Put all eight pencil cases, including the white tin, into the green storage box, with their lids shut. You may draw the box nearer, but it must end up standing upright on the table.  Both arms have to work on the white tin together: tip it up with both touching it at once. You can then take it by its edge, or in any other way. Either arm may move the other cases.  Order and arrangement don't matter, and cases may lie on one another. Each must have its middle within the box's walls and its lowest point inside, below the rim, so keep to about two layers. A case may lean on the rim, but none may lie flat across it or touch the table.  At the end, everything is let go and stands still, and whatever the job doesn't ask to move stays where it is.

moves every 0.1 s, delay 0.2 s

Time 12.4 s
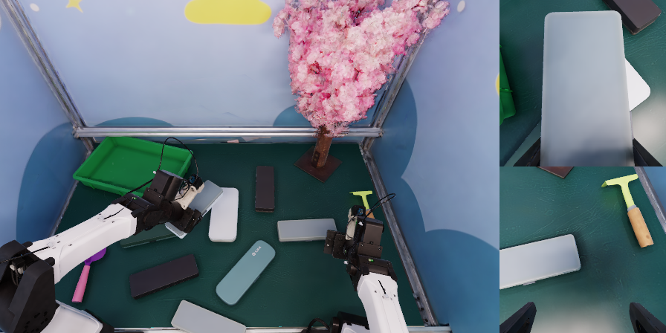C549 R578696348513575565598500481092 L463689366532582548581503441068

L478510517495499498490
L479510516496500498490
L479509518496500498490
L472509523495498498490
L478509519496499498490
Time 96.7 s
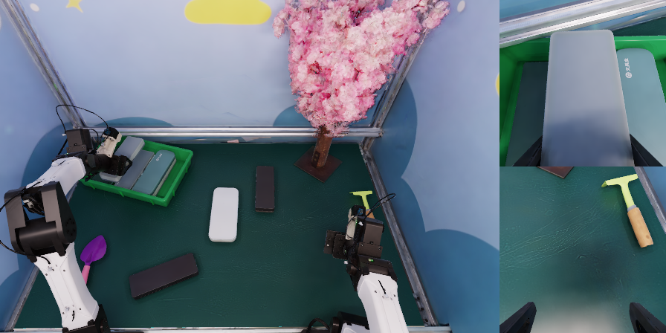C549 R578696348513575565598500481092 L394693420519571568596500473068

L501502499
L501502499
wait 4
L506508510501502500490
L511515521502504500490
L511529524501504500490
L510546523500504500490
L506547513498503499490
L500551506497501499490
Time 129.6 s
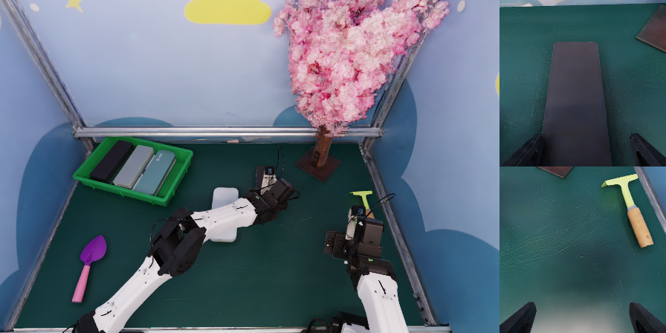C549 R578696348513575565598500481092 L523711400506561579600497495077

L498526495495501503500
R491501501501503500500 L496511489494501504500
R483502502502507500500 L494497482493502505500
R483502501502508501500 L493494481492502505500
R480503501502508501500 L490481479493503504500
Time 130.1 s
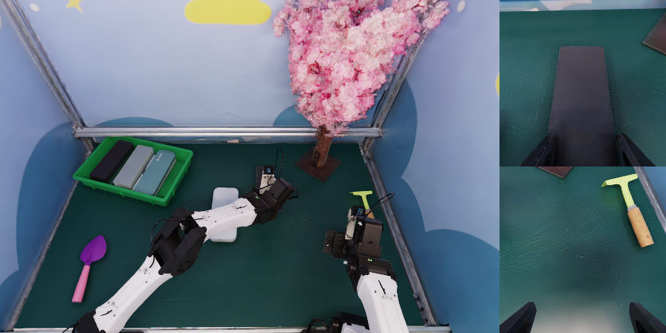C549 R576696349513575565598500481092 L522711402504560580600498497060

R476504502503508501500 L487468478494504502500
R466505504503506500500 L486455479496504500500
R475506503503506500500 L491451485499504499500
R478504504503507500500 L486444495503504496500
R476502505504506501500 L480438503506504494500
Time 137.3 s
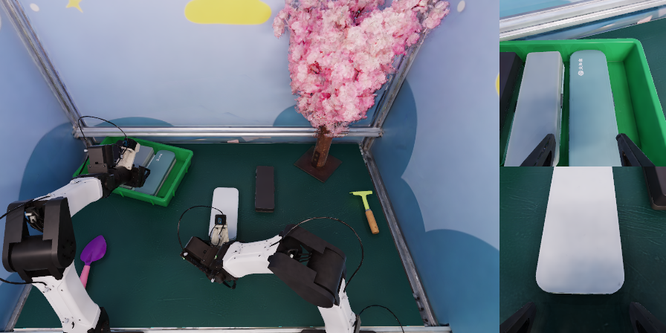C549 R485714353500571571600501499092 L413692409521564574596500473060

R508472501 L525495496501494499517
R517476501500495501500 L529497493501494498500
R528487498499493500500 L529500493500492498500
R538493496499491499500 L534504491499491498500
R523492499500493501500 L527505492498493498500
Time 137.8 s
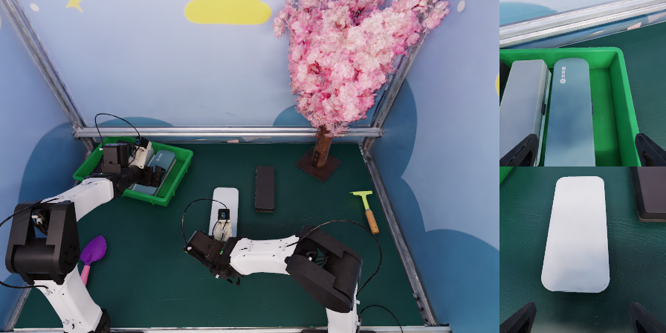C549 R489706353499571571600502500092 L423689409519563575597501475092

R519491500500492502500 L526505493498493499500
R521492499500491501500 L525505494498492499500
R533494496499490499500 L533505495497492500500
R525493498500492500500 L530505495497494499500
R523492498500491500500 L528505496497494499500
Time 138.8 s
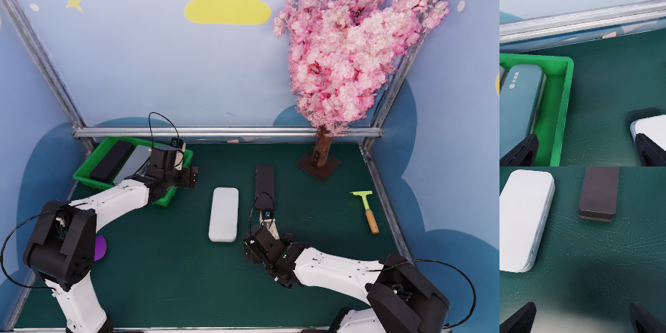C549 R520702350492573568599500511092 L453687405514563577598500481092

R534498488498487497500 L532519494496492501500
R526497492499489497500 L527519494496494501500
R522498492498488498500 L527520494496493502500
R524499492497488498500 L527521494496493502500
R531498491496488499500 L532521495496492502500
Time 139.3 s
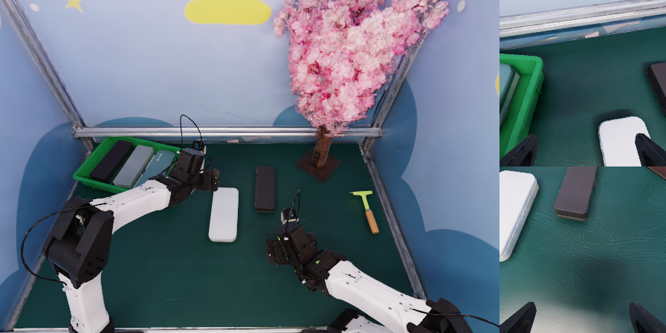C549 R534698348489573567599499517092 L469687403513563576599499483092

R521498492497489499500 L525521493496494502500
R514500496498490500500 L525522492496494503500
R513503499498493500500 L525523493496493504500
R519501503499497501500 L531524494497492504500
R513498504 L523524494496493504500
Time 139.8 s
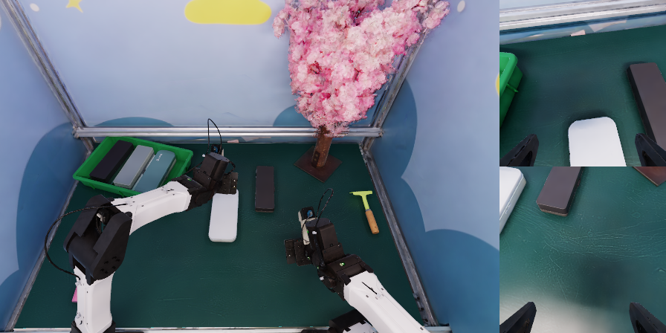C549 R546697347487574566598499520092 L482689401511563577599499487092

R501498502501495501500 L523526491496494504500
R494498501501494501500 L523526492496493505500
R493498502502494501500 L529526493497492505500
R494498502502495501500 L520526493496493505500
R494497502502496501500 L521529489496494506500
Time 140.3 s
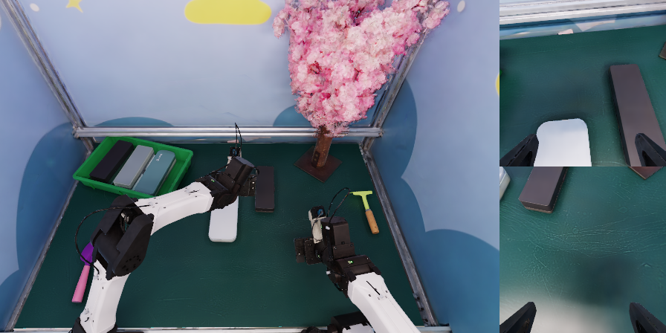C549 R552697347489575565598499518092 L497690400508563577600499490092

R494497502502496501500 L520529491496494506500
R496498502502497501500 L522528494497494506500
R497498502 L519529493496494506500
R498498502 L508528492496495507500
R499498502 L504526496496496506500
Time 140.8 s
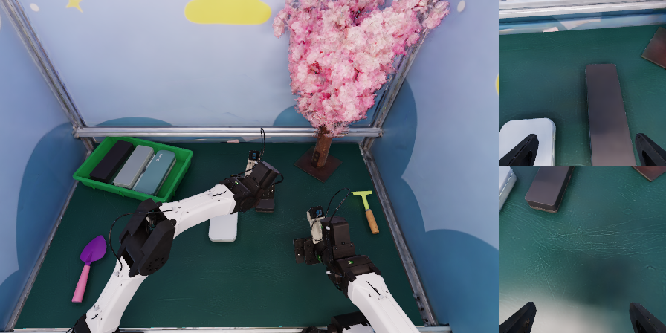C549 R551697347486575565598500521092 L511692398507563577600498493092

R500499502 L502525499497496505500
L504524502498496504500
L504526501498497504500
L502526500498497504500
L503526498498498504500
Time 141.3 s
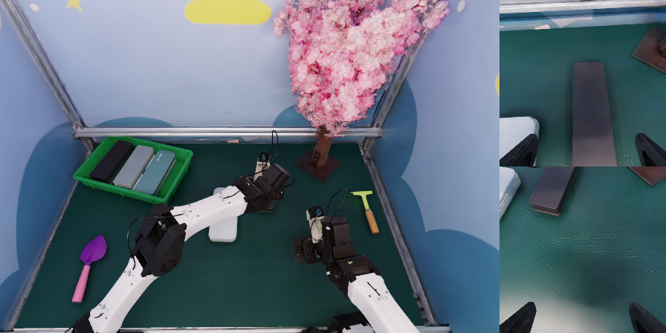C549 R551696348485574566598500522092 L517694398506563577600498494092

L504524498498498504500
L504524499498498504500
L503524499498497504500
L499525498497497505500
L496525497497497505500
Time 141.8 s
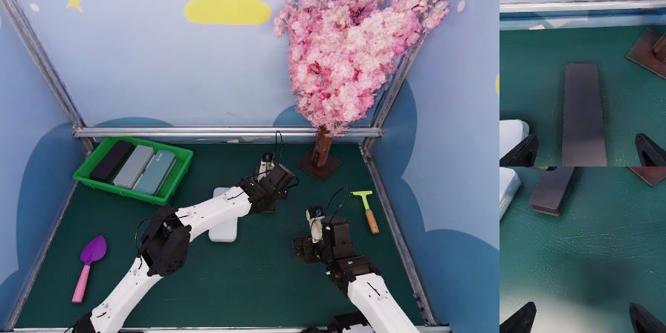C549 R551696348485574566598500522092 L521694399508562578600496494092

L494525497497498506500
L494524497497498506500
L494524497497498505500
L494524497497498505500
L495522498498498505500
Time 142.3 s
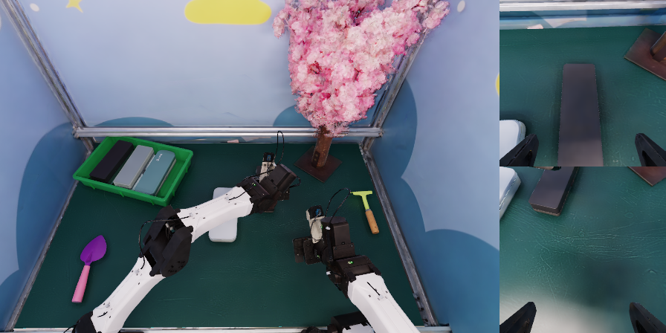C549 R551696348485574566598500522092 L522695399507563578600496494092

L495517498498498504500
L497510498
L498502499
L500497500
L500497501
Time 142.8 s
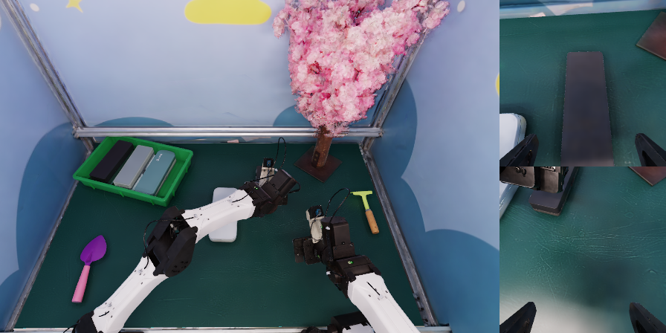C549 R551697348485574565598500522092 L520701398503565576600500496092

L500497501
L501497501
L501497501
L501497501
L501497501
L501497500
L501497500
L500498500
L500498500
L500512506
L500526512
L501537516501501499500
L502547510
L501548504
L499540501
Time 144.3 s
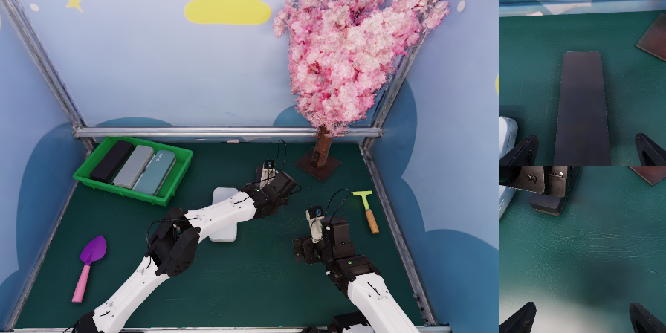C549 R551697348485574565598500522092 L522705400504564577600499496092

L499533500
L499523500
L499517500
L499515500
L498515499
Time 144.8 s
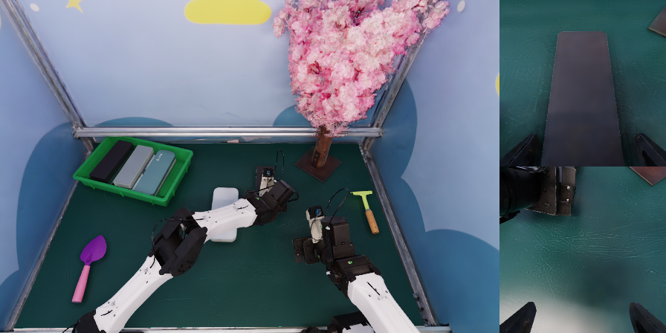C549 R551697348485574565598500522092 L522715400504563577600498497092

L497516499498501503490
L497515499498501503490
L498511499498501502472
L499505500499501501477
L500501500499501500488
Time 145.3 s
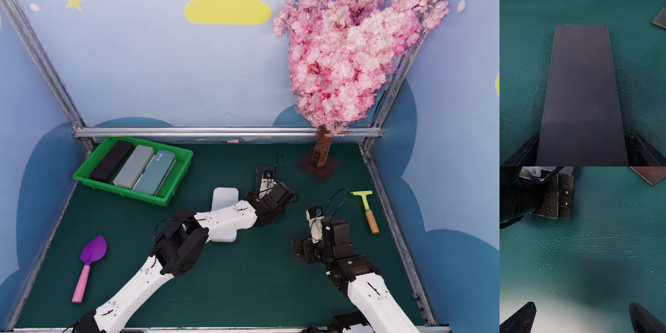C549 R551697348485574565598500522092 L521718400503564577600500496077

L500501500499500500492
L498487494498500500492
L496473489498500501492
L496471488
L492458486498501501490
L490445487500502498490
L488432487502502496490
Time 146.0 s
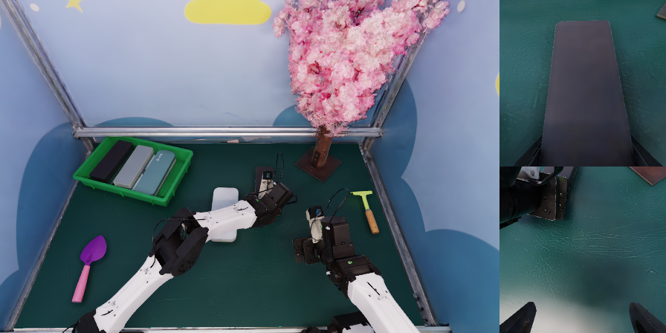C549 R551697348485574565598500522092 L520718399502565576600502495068

L495435492504502495490
L489435501506502493490
L479442506506503493490
L468446509506503494490
L478448513507502493490
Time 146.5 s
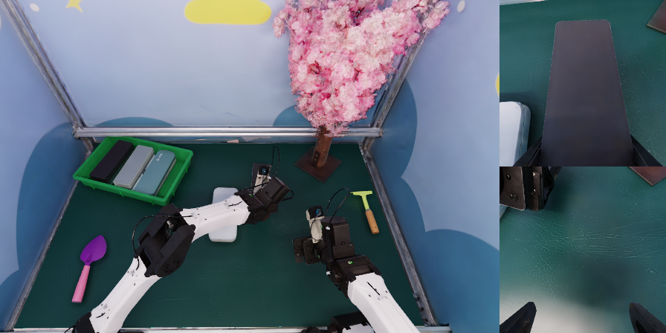C549 R551697348485574565598500522092 L515707394504567574600503492068

R494500504501504501500 L480445514508503492490
R488499507503508501500 L478448510508504493490
R483498511505512502500 L469452507507505495490
R491496512506512502500 L478453509507503494490
R486497513506512503500 L479452511508503493490
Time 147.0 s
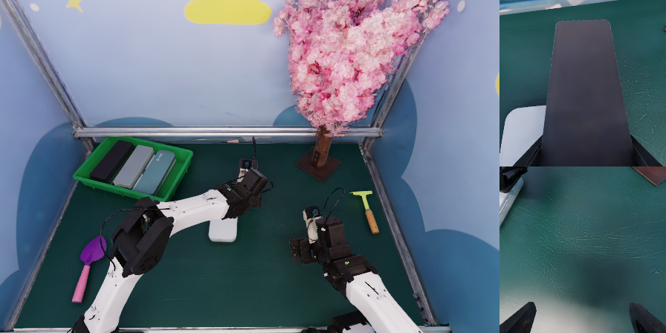C549 R547697348485574566598500522092 L501702395506568573599503489068

R476498512506511503500 L479454509508504494490
R463498513507510504500 L471456507507505495490
R470495513507510504500 L475456509507504495490
R471492516508511505500 L475455511508504494490
R467489517509511506500 L475457510508505494490
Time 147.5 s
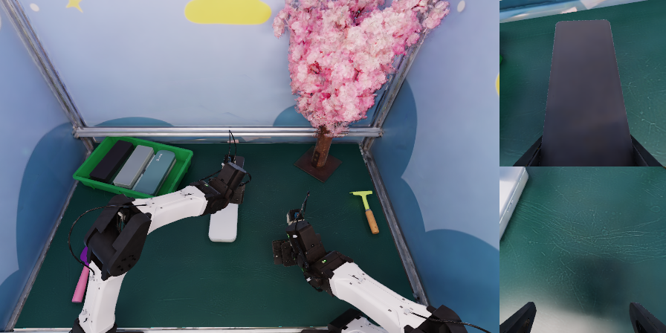C549 R536703348489576565599499517092 L487697397508569572599503487068

R459493515508509505500 L469459508507505495490
R468492513507508505500 L476460508508504495490
R469493513507509505500 L476460509509505495490
R466495512507509504500 L474462509509506495490
R458499510506508503500 L467463509508506496490
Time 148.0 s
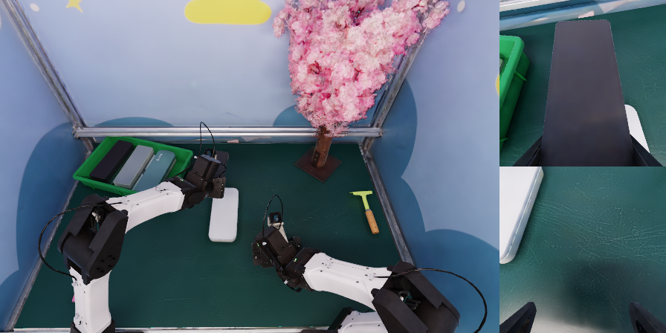C549 R524706349492575566599500512092 L473694399510569572599502484068

R457501509505509502500 L462463512509505496490
R460500510505510502500 L463463512509506496490
R462501509504510501500 L465465510509507496490
R463503507504509500500 L466468510509508496490
R464504506503509499500 L466470510510508497490
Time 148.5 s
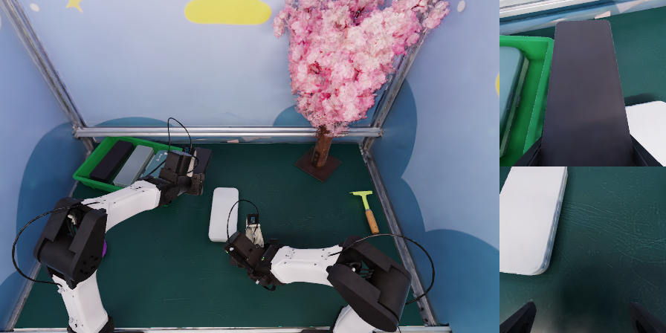C549 R507710350495574567600500508092 L456693401513569571598501481068

R463505505503508498500 L466472510510508497490
R477501505503507499500 L481470509510507497490
R483501505504506499500 L482472509509507497490
R486501506504505499500 L479474510508507498490
R479502508504504500500 L471479510507507498490
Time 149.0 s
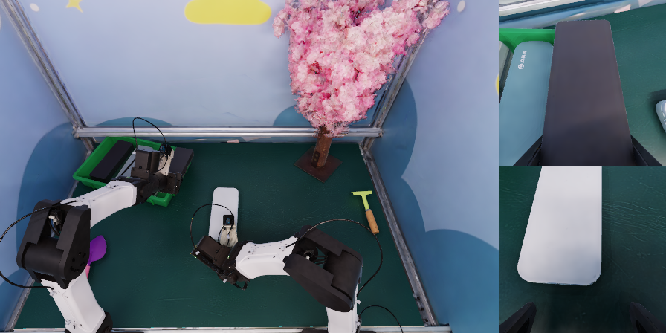C549 R491713351498573568600501502092 L439694403516570570597500478068

R482500506503503500500 L475480509507505499490
R491498505503503499500 L476483510507505499490
R498496504503503499500 L479485510507506499490
R501497503503502498500 L479486512507506498490
R501498502503502498500 L477488513507504499490
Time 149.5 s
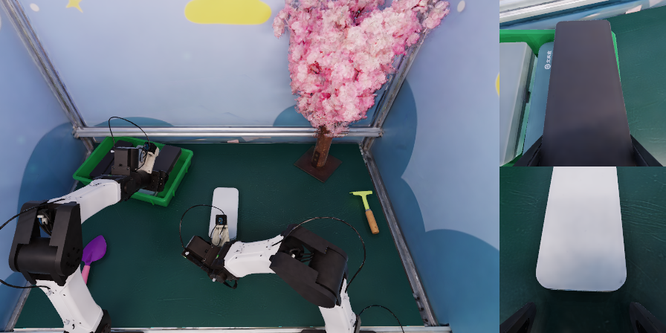C549 R485714352498573569600502500092 L427694405519569570597500475068

R501498502503502498500 L485487513507504499490
R501498502503502498500 L492484512508504499490
R500498502502501498500 L493480512508503499490
R500498502 L492479512508502499490
R500498502 L492480511508502499490
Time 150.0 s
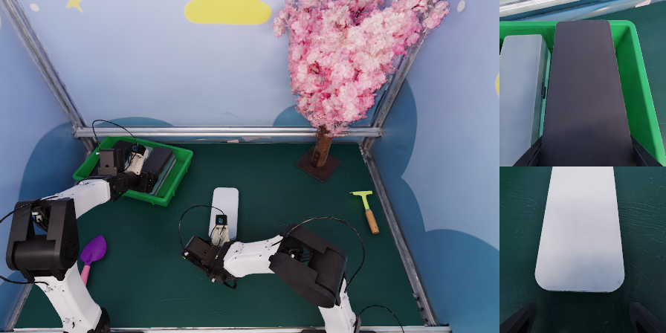C549 R485714352500572570600501499092 L418697406520569569596499473068

L493481511507502499490
L494481512507501499490
L494482511507501499490
L495481512507501499490
L497479512507501499490
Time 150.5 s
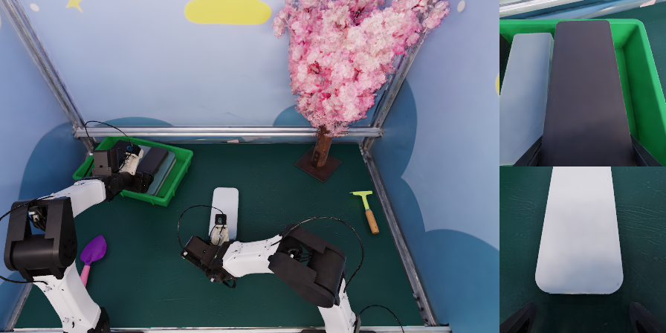C549 R485714353501571570600500499092 L414697406520569569596499473068

L499479512507502500490
L501477512508502500490
L501477512508502499490
L501477512508501499490
L501477512508501499490
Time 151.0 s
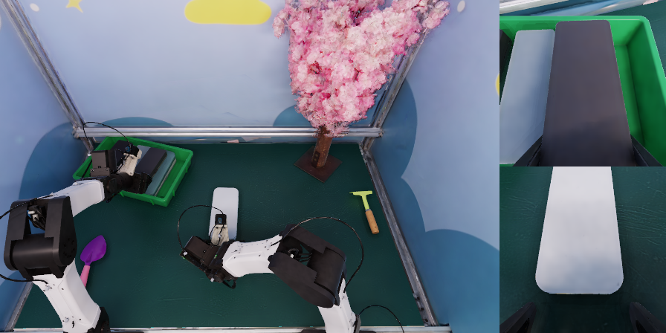C549 R485714353501571570600500499092 L413698406520569569596499474068

L501478511507501500490
L501483508506501500490
L500488504503500500490
L500494501
L500495499
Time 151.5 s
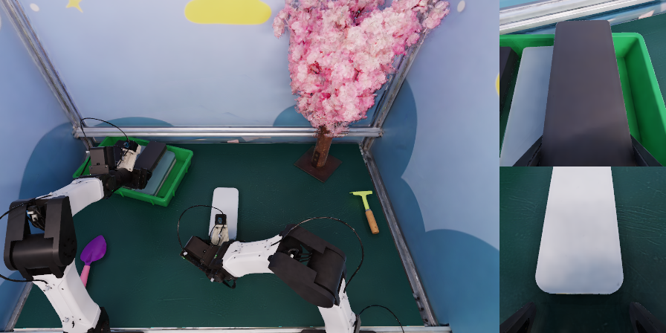C549 R485714353501571570600500499092 L413694409521565573596500473068

L500496499
L500497499
L500497499
L500497499
L500497499
L500497499
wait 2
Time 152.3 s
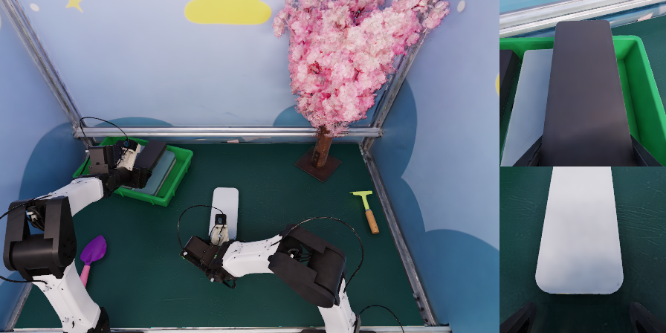C549 R485714353501571570600500499092 L413693409521565573596500472068

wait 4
L503508511502502500490
L507515523504503500490
L506530521503502500490
L503549513499502500490
L503554502496501500490
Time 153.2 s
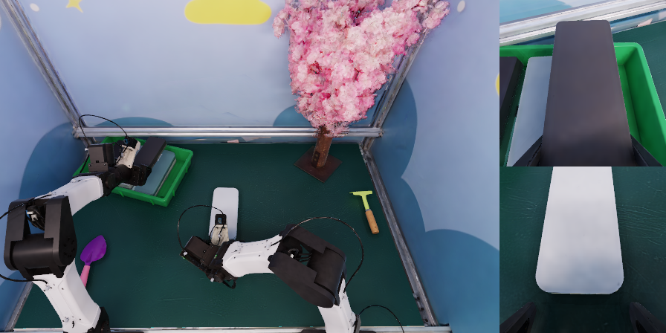C549 R485714353501571570600500499092 L413691411521563575596501472068

L503545497496501500490
L502536495496501500490
L502527496
L502525496
L502526495496501500490
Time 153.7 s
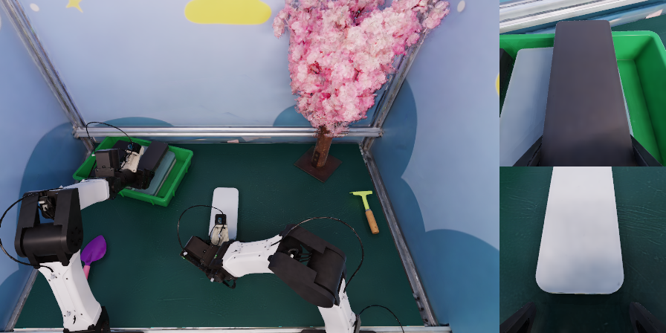C549 R485714353501571570600501499092 L413701415521563575596501472068

L502527494496501500490
L503528494496501500490
L502525494496501500490
L502515496497501500514
L502511496497500499513
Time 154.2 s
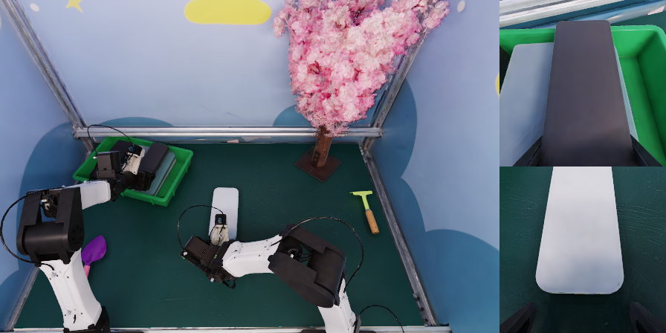C549 R485714353501571570600501499092 L413704415521563575596501472068

L502511495496500499509
L501510494496500499500
L502497489494500498500
L503484484493501498500
L511463479493505499500
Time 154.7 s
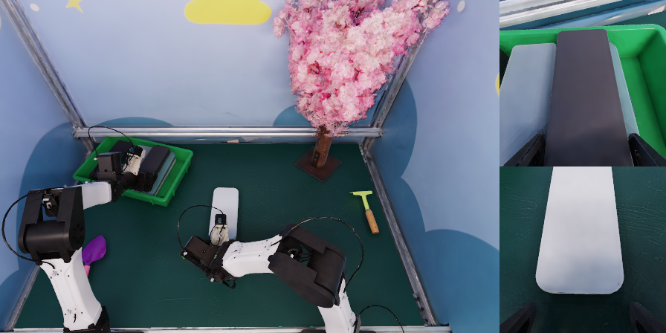C549 R485714353501571570600501499092 L413704415521562576596502472080

L518441476494509500500
L524440472497512500500
L527442470502515501500
L527454464503516501500
L520469471502512501500
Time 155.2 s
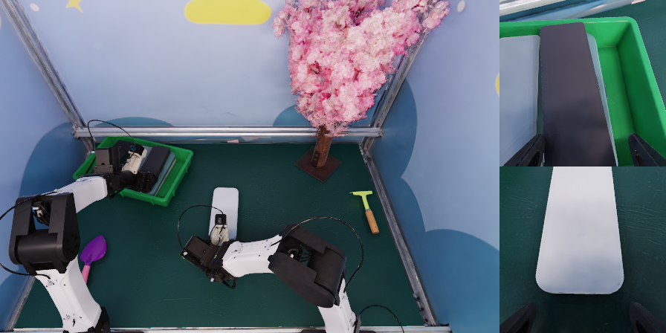C549 R485714353501571570600501499092 L417697407526569567594498465080

L520479469501512501471
L522480468502513501471
L524478464503515501485
L527475463505516501500
L527476463506516501500
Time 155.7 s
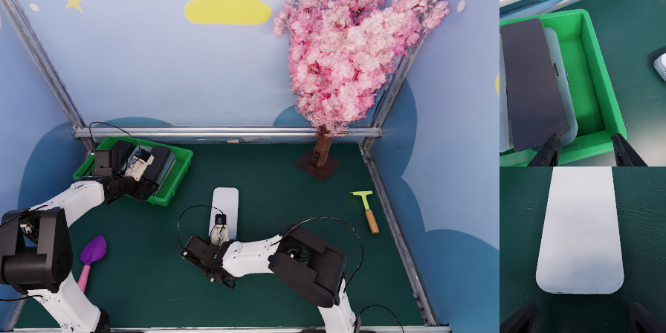C549 R485714353501571570600501499092 L426693394535573559587497452051

L526480463505516501500
L526485464505516500500
L525487465505515500500
L525490465505515500500
L524489468505514500500
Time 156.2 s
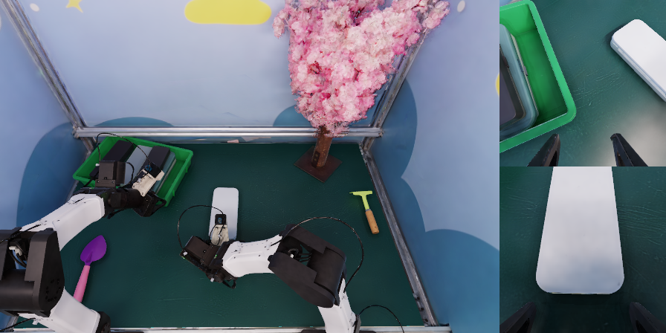C549 R485714353501571570600501499092 L435693379544574550577497436051

L521489472505513500500
L518488477506511500500
L515488481506509500500
L513487485506508499500
L509485492506506499500
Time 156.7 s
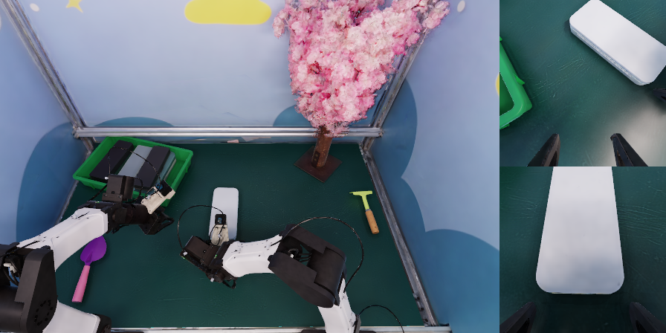C549 R485714353501571570600501499092 L443697366550576542566497425051

L508485494505505498500
L507485495505504498500
L508486493505504498500
L508486493505504498500
L508485494505504498500
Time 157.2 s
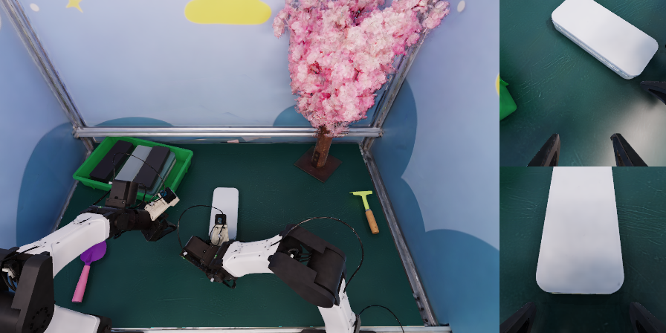C549 R485714353501571570600501499092 L446698362552577538562497422051

L508485495505503498500
L506485497506503498500
L505484499506502498500
L503483502506501498500
L503481504506501498500
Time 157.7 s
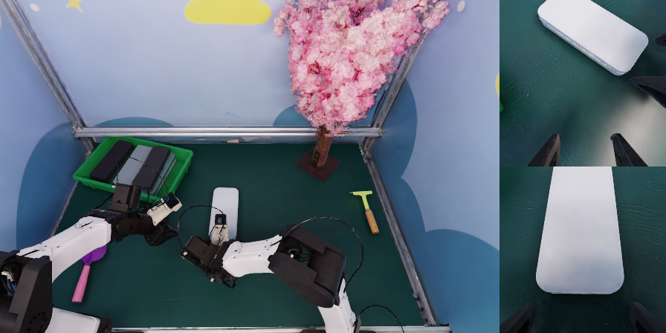C549 R485714353501571570600501499092 L448700358552577536560497420051

L503481504506501498500
L503481504506501498500
L503483504506501498500
L503488503504501499500
L502493503
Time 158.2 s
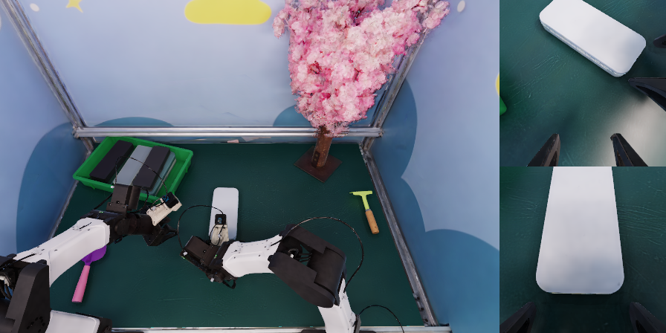C549 R485714353501571570600501499092 L448698358553576538560498420051

L502496503
L501496503
L500497503
L500499502
hold
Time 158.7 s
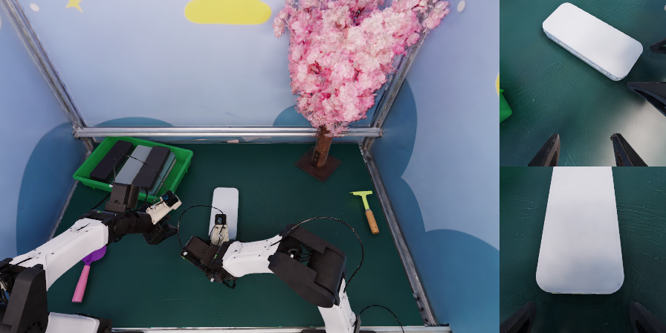C549 R485714353501571570600501499092 L449696359554575539559500419051

hold
hold
R495507502501500501500
R491513503
R494513509
R498508513500501500500
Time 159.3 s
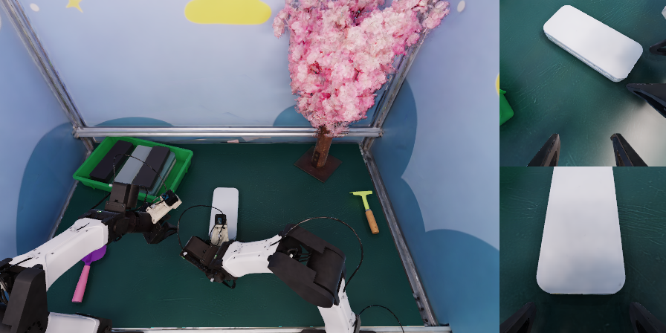C549 R485715353500571570600501499092 L449695359554574540559500419051

R500500516
R500497517
R501499516
R501501514
R500502511
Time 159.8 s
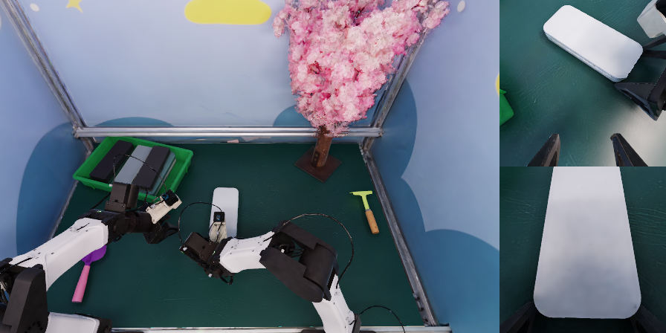C549 R484717358501571571600501498092 L449695359554574540559500419051

R501501509
R500501505
R500501502
R499501501 L505501498499507500500
L510501497499513500500
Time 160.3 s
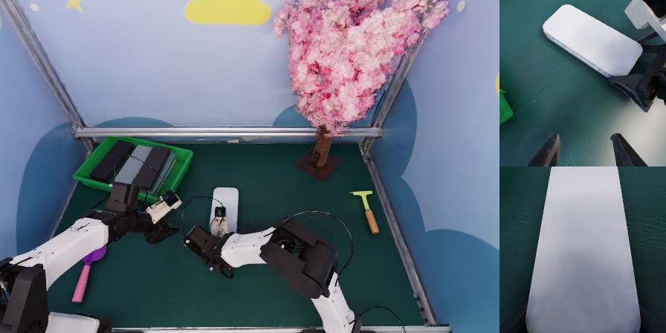C549 R484717361501571571600500498092 L449695359554574539559500419051

L518501496499520500500
L524502495498525500500
R500502501500500500485 L526503494497528501500
R500501501500500500485 L524504493497529501500
R500501501500500500488 L521504491497528501500
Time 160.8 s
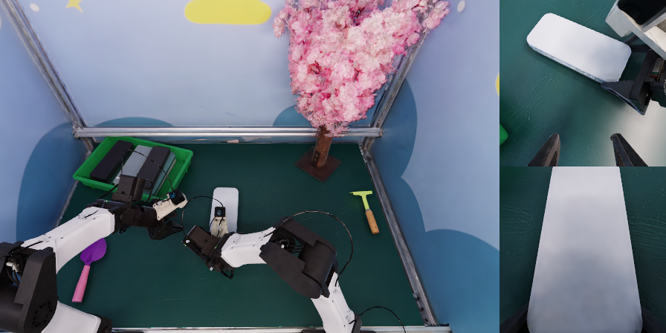C549 R484717361500571571600501499091 L454696361560575529543501410051

R500500501500500500488 L520504489497527501500
R498497502501492501488 L520505488496527501500
R495495503502484503490 L519505488496527500500
R505492502503477503490 L518505488495527500500
R515489501502473503490 L517505487494527501500
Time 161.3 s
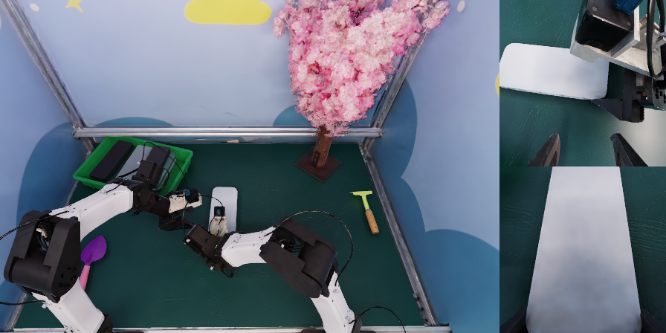C549 R483717362498570571600501502089 L463696364565576508511502401051

R521489499502471501490 L518504486494527501500
R519489497502469500490 L517504484494527501500
R514490493502466500490 L515505483493527502500
R511490490502465501490 L513505483492526502500
R511491489502464500490 L513505485492526503500
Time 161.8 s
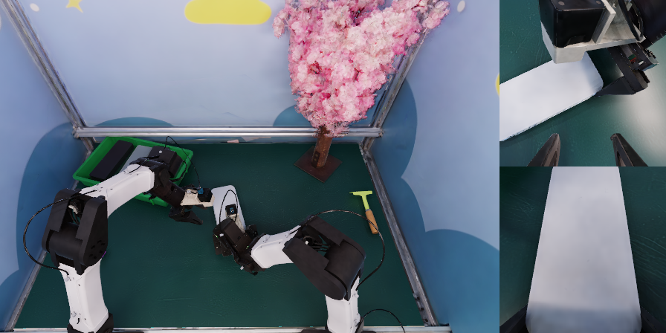C549 R494717363479571568596501529090 L472697367563577488478503403051

R511493487502464500490 L512504484492525503500
R511495486502464500490 L510504490494520502500
R512496484502465500490 L506504494496515502500
R506496484502472500490 L500504492495509502500
R506498484501475500490 L496504489494505503500
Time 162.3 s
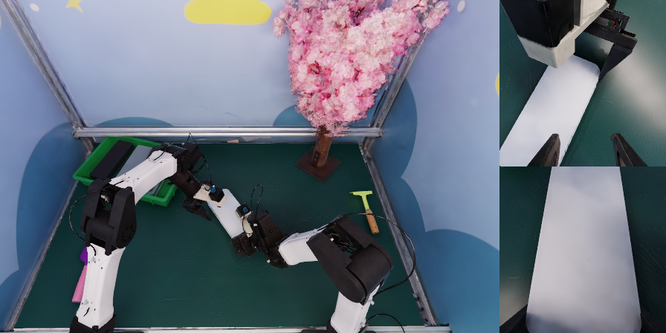C549 R503717363457571555580501561090 L480698371557577472451506413051

R506500485500479500490 L493504485493502504500
R508501484499481500490 L494505486493501504500
R509501485499483500490 L494505487493501504500
R505501484499487499490 L494505487493501504500
R504502486499490499490 L495504489494500504500
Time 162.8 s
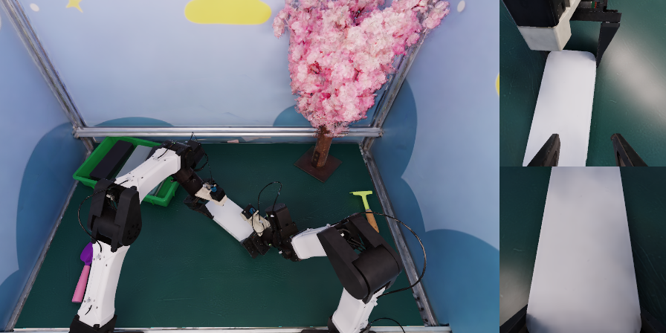C549 R508717363445570545564500577090 L481698372557577470446507416051

R505502488498493499490 L496504492495500503500
R507502491498494499490 L498504495497500502500
R509503493498495499490 L499503497
R507503493498496499490 L499502498
R505502493498497499490
